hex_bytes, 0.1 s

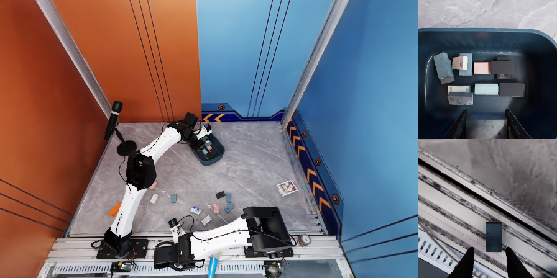R -105 831 127, -18 95 26, 85 1 53, 38. L -50 781 614, 43 87 26, 53 -1 -85, 43. Camera 874, 0 76 64, 100 1 0

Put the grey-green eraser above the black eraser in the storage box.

8027FA7FF807801806974800800800800800800AA4
